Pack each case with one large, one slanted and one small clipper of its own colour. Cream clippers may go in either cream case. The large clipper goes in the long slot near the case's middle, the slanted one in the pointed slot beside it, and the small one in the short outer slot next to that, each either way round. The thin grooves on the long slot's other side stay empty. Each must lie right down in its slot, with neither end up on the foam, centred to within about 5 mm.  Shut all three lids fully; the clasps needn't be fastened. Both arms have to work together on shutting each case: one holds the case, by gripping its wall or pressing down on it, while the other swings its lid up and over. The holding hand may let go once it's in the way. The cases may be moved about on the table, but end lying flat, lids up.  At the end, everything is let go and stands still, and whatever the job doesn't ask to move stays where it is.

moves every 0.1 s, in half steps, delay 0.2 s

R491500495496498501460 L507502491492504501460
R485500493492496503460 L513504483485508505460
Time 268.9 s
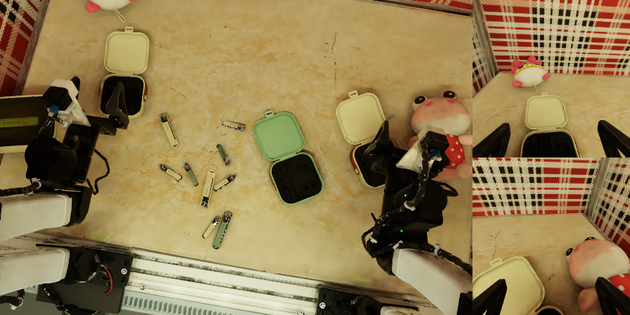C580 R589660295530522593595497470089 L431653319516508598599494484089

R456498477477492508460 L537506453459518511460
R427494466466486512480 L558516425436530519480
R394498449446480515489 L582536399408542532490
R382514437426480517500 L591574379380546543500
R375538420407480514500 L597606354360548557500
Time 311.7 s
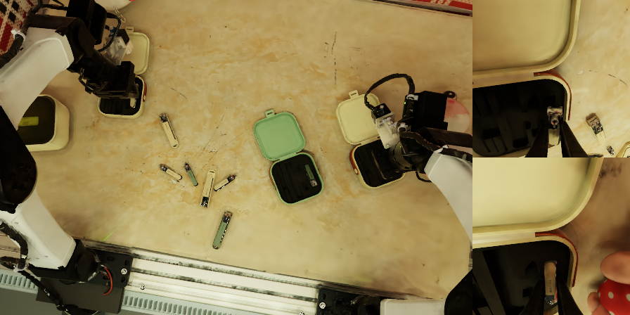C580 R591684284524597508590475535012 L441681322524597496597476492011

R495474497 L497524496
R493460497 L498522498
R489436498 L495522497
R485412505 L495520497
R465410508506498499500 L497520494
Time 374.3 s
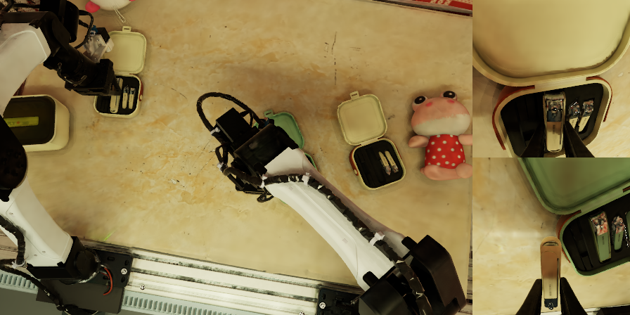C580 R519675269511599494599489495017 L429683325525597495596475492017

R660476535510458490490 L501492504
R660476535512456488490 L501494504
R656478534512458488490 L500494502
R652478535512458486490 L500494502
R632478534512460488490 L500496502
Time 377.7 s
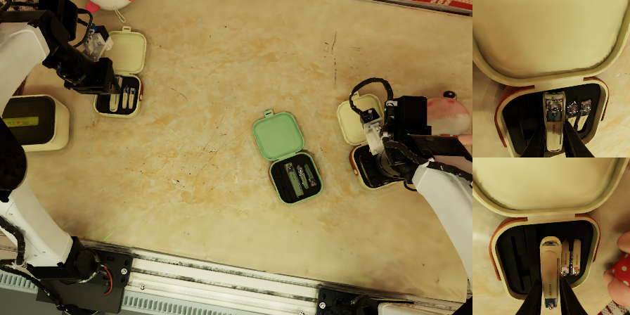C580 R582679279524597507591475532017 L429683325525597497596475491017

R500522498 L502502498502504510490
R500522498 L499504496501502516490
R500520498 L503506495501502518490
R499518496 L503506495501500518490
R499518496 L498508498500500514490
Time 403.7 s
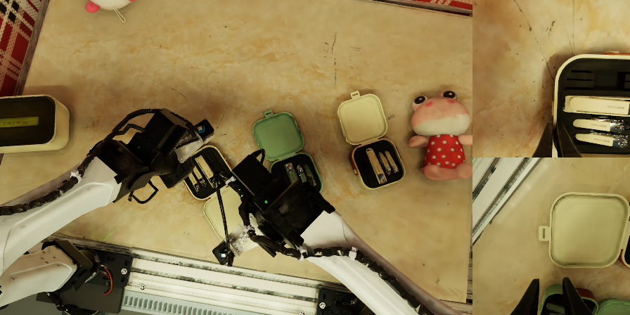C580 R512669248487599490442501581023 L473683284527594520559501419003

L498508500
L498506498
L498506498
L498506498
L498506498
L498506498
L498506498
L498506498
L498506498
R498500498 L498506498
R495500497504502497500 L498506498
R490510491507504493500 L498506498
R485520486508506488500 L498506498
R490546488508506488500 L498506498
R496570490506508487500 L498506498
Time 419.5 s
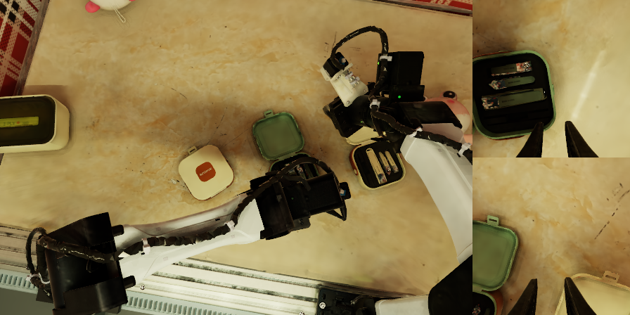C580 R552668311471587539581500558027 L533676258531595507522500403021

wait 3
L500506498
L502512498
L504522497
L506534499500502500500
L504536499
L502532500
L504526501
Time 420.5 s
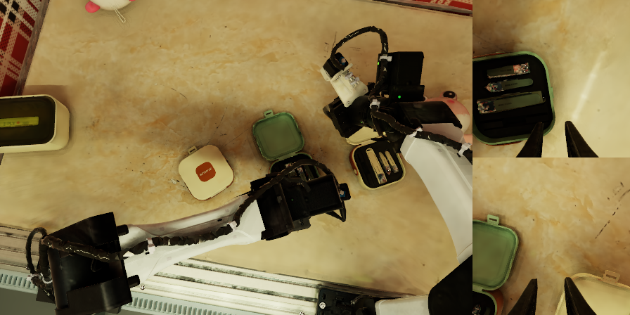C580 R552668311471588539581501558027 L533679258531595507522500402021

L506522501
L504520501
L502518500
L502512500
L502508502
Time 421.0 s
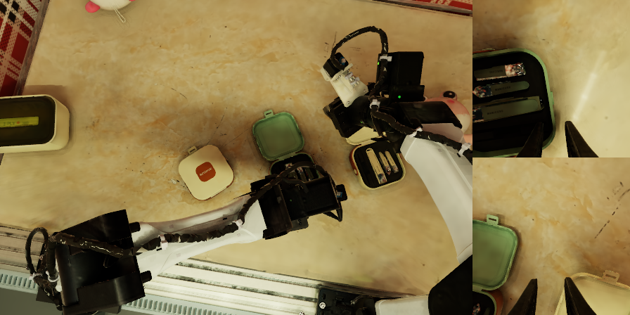C580 R552668311472588539581500558027 L533683258531595507522500402021

L500506500
L500508500
L498508500
L498506500
L498504500
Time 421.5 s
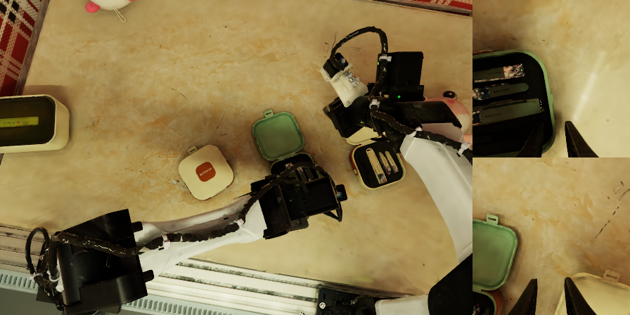C580 R552669311472588539581501558027 L534684258532595507522500402021

L498504500
L498504500
L498504500
L498504500
L498504500
L498504500
L498504500
L498504500
L498504500500500500479
L498502500500500500479
L497494496498500500493
L493482497
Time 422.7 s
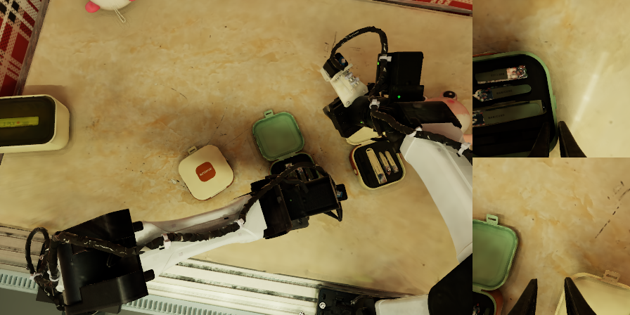C580 R552669311472588539581501558027 L534684258532594508522501402006

L493466497
L493450497
L494442499
L496434499
L499434504501504496498
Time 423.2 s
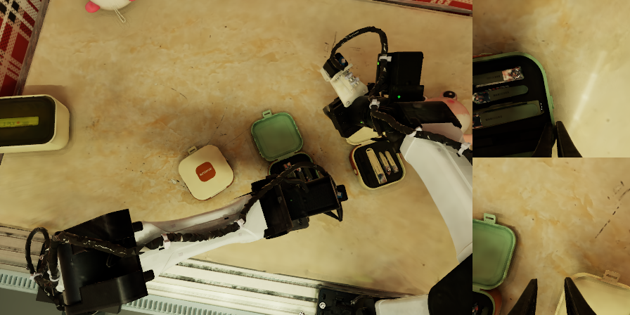C580 R552669311472588539581501558027 L533683258531595507521501402003

L501434508501508494498
L489432518502522489498
L478430524502536489498
L456432540500558488498
L438432551502574487498
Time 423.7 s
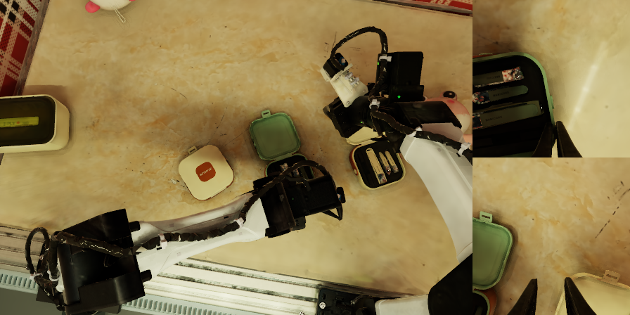C580 R552669311472588539581501558027 L530683258526596504515500401003

L431436560502588486498
L429440561501598484498
L435444560501606482498
L437446559499610482498
L448448562499610482498
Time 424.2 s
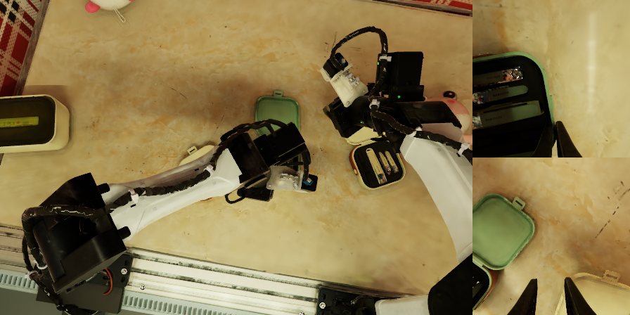C580 R552669311472588539581501558027 L515682270524597490474496404003

L453460559497610484498
L456468542496596487498
L462470529494584489498
L473476509492562489498
L486482500492544489498
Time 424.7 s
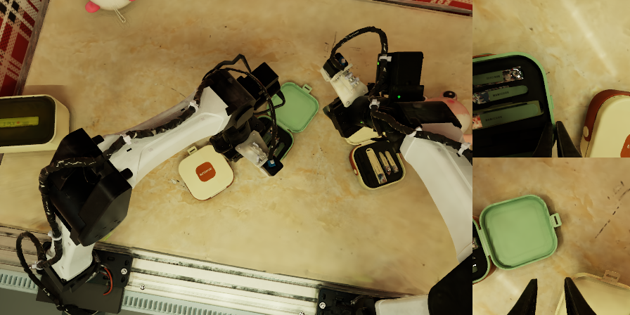C580 R552669311472588539581501558027 L505681286518596478428498431003

L495482493492526491498
L503478491494514491498
L502474487493508493498
L502474487493504495498
L500472488493502495498
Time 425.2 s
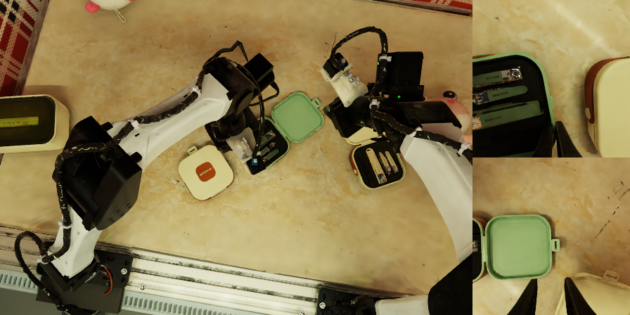C580 R552669311472588539581501558027 L501683290513595473412499453003

L500472488493500495498
L500472488493500495498
L502472487493498495498
L502472489493498495498
L505474493495498495498
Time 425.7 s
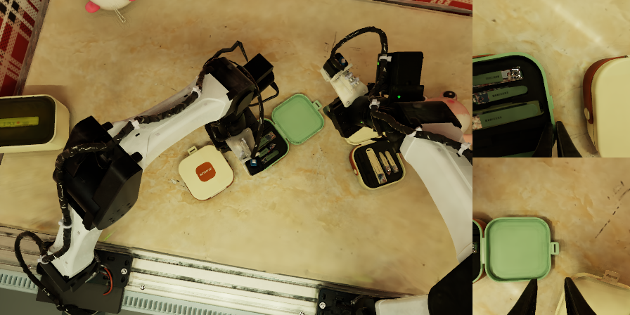C580 R552669311472588539581501558027 L501683289513595472411498455003

L506476499
L507480503
L505484505
L505486505
L505486505
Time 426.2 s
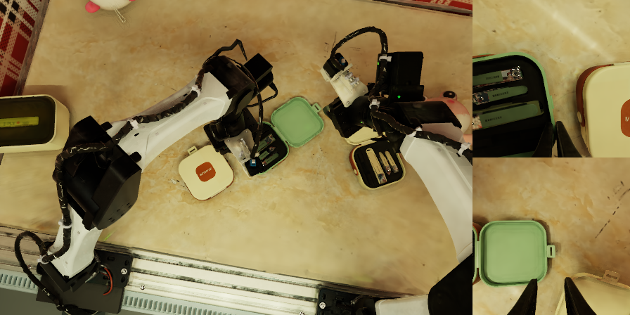C580 R552669311472588539581501558027 L500682287513594468411497454003

L505488503
L503490504
L503492504
hold
hold
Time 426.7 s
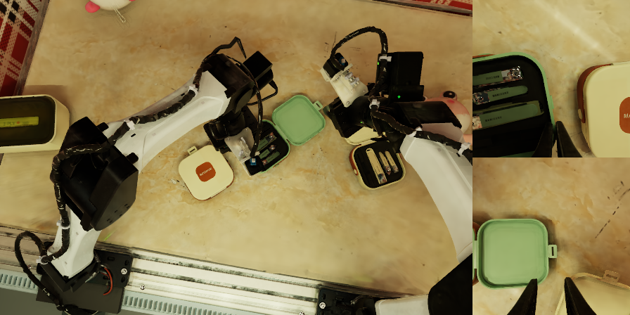C580 R552669311472588539581501558027 L501680288514594469411498454003

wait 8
L500506500
L500510498
L500520500
L500532498
L498534498
L497536496
L498530498
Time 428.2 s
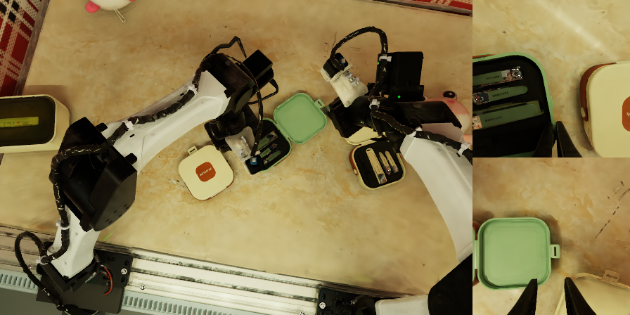C580 R552669311472588539581501558027 L501680288516594470411500454003

L498526498
L497526496
L495526497
L495526495
L495524495
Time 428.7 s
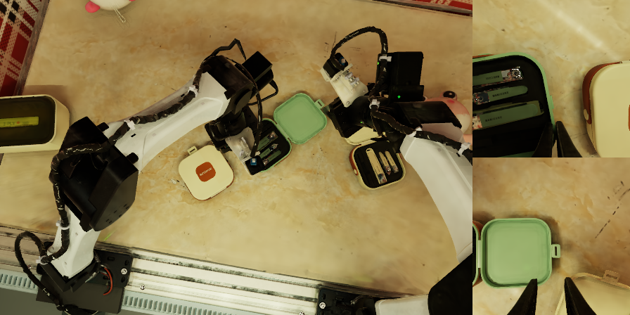C580 R552669311472588539581501558027 L502681289516594470411501454003

L495522495
L495518497
L498516498
L498514498
L498510498
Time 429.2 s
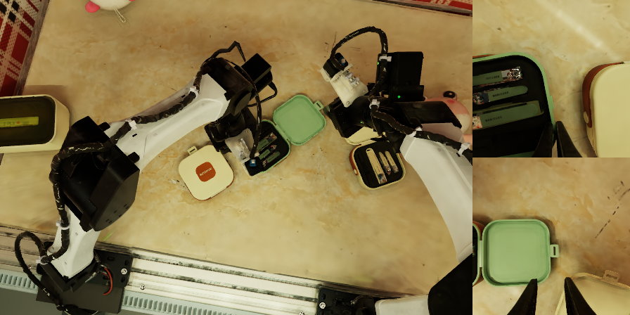C580 R552669311472588539581501558027 L501683288516594470411501454003

L498504498
L498504498
L498504498
L498504498
L498504498
L498504498
L498504498
L498504500
L498504500
L498504500
R496512501498498498500 L498504500
R492524501493496495500 L498504498
R490554502488494492500 L498504500
R487576504488492490500 L498504498
R487570506494492491500 L498504498
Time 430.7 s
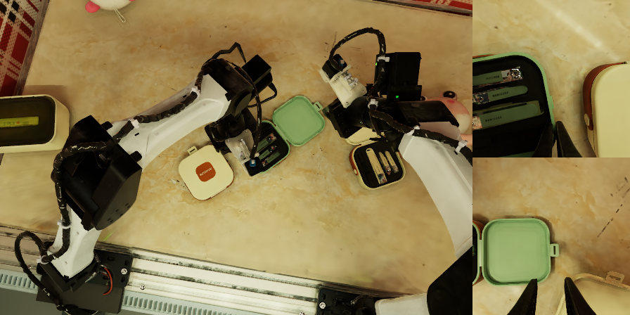C580 R552672310472589536581502558027 L501684288516594470411500454003

R492554512501494494500
R496532511505496495500
R498524511506496497500
R497518507506496497500
R497514505
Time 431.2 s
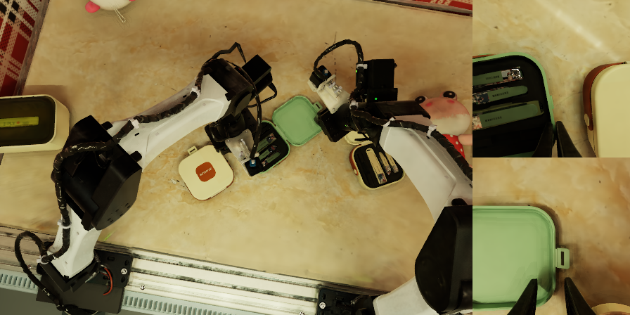C580 R551684310474592530580503560027 L501684288516594470411500454003

R496510503
R496506503
R496506501
R498506498
R498506498
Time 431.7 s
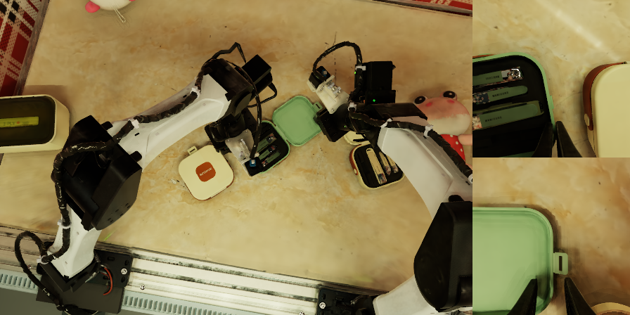C580 R551685311474591532580502560027 L501684288516594470411500454003

R498506498
R498506498
hold
hold
R500502498498500500495
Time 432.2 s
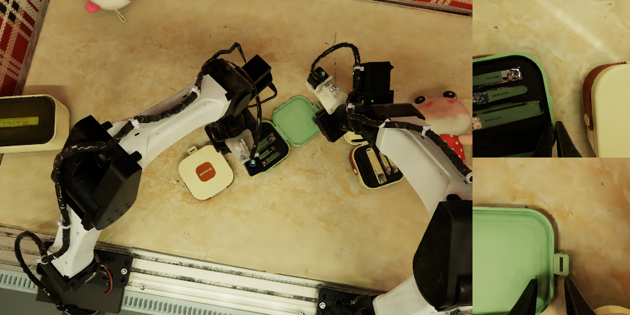C580 R551686311475591532579500561027 L501684288516594470411500454003

R500502498498500500495
R500502498498500500495
R502502498498502500495
R502502498498502500495
R502500498498502500495
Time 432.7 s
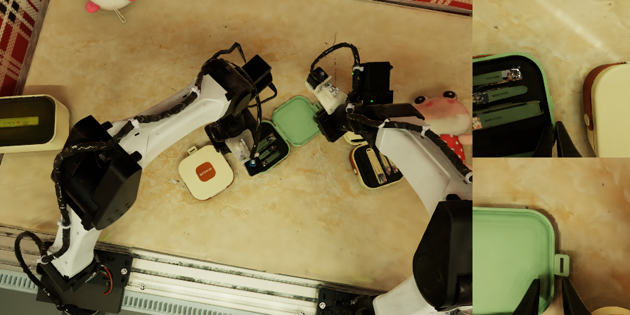C580 R550686311475591532579500562020 L501684288516594470411500454003

R500500498500502500495
R500500498500502500495
R500500498500500500495
R500500498500500500495
R502500498500500500495
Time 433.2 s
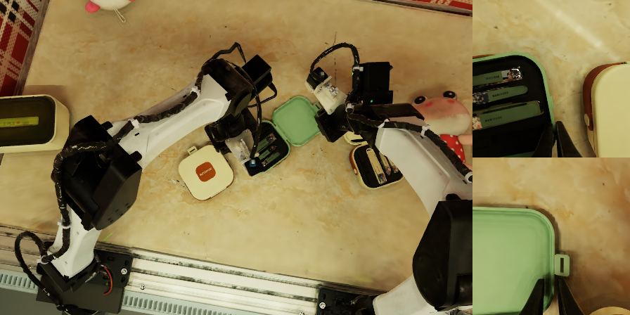C580 R550686311475591532579500562013 L501684288516594470411500454003

R502500500500500500495
R500500498498500502495
hold
hold
R497500496
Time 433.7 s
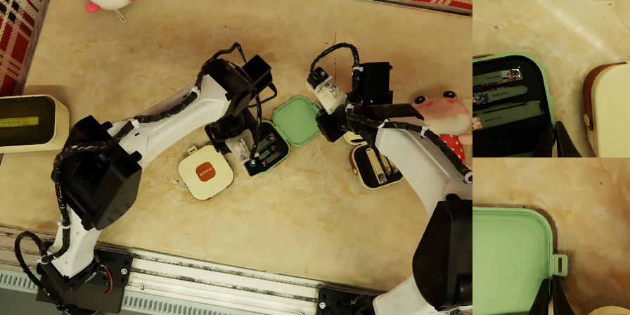C580 R551686311476591532579500561003 L501684288516594470411500454003

R497500496498498502509
R502484498
R506470499498500500500
R499436496
R491402493
R477378486
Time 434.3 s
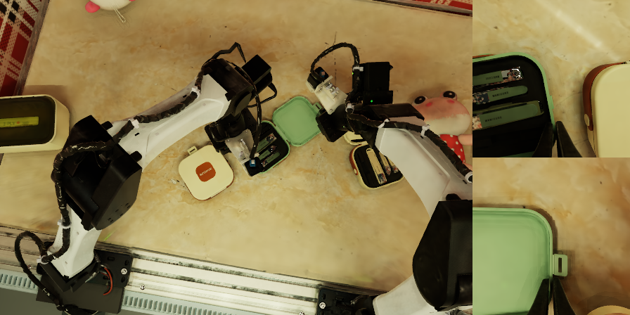C580 R551686311476591532580500561003 L501684288516594470411500454003

R467362475
R460376470506500501500
R456400467
R465434474
R475458482
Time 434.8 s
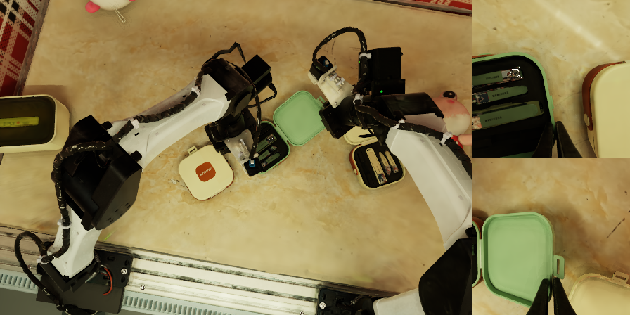C580 R549670309477592532579498561004 L501684288516594469411500455003

R482472487
R482476487
R482474487
R484476489
R486482490
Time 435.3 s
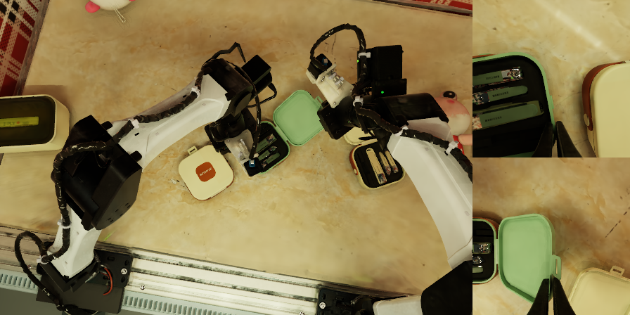C580 R547667308477592533580498560003 L501684288516594469411500455003

R493492495
hold
hold
hold
hold
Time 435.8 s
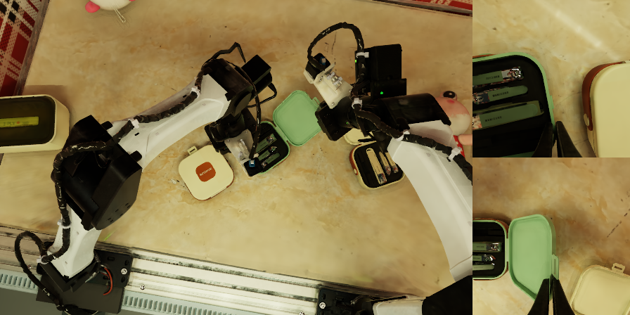C580 R545663306476591533580499560003 L501684288516594469411500455003

R500502502492498512540
R500502502485498521540
R507510515477500532525
R517520530474504539500
R512534532474502537500
R498540527476500535500
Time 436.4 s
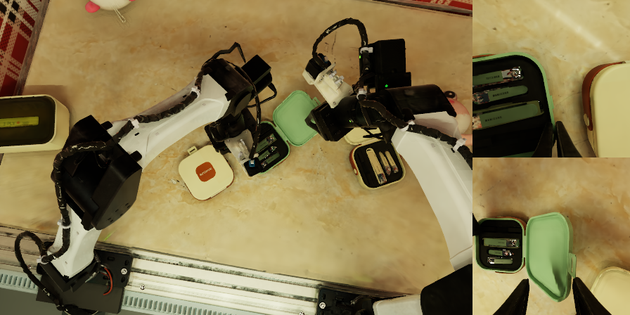C580 R543663304464591522578517560044 L501684288516594469411500455003

R473524511486498525500
R453504498494496515500
R449476488503498506500
R450462482
R455452475508502499500
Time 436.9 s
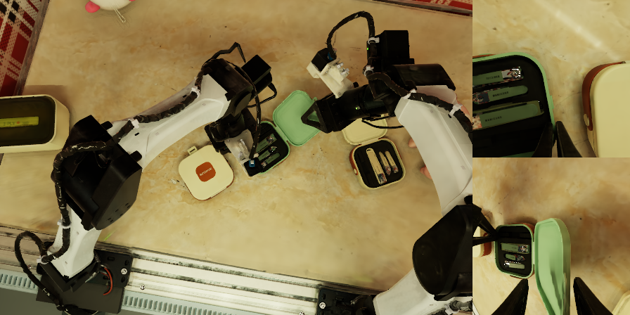C580 R539668305447584508573541554045 L501684288516594469411500455003

R457444473512504498500
R461456476510506498500
R464472480508506499500
R474488492508506499500
R484498501510506496500
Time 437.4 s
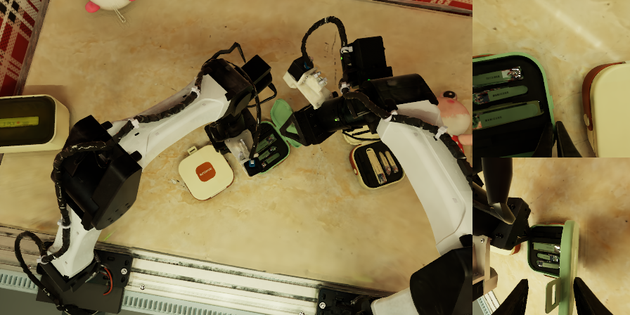C580 R528660297445583505571544555045 L501684288516594469411500455003

R492500512511506496500
R499498518516506497500
R504496524516506497500 L498478500
R506496525518504497500 L498456502
R504494526519504495500 L498406502500498502514
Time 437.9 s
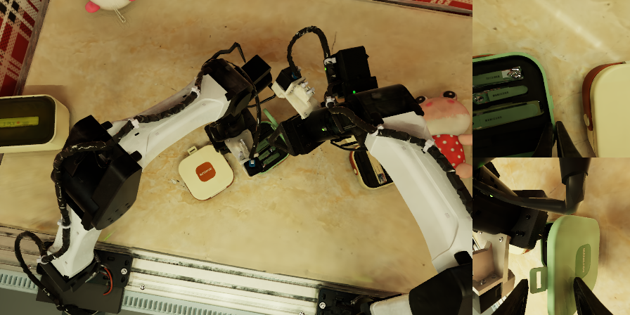C580 R522660291444583502571546553045 L501684288516594469411500455003

R502494524521502492500 L497358505502498502512
R499494520519502493509 L496354501504498499509
R497496521519504493509 L488376492
R493504515522504488511 L460412458
R488508510524504486507 L445418438
